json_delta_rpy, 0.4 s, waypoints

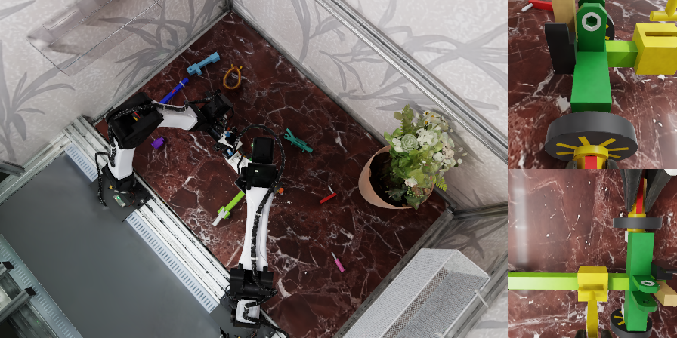R 302 -10 161, -2 23 -97, 100 3 -1, 8. L 353 92 36, 3 -92 -38, -100 -4 1, 16. Camera 179 -152 1166, 15 15 -98, 71 -70 0

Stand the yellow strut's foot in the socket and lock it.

{"right": {"position": {"x": -0.1, "y": -1.6, "z": -2.4}, "rotation": {"roll": -0.4, "pitch": -0.5, "yaw": 0.7}, "grip": 0.00}, "left": {"grip": 0.00}}
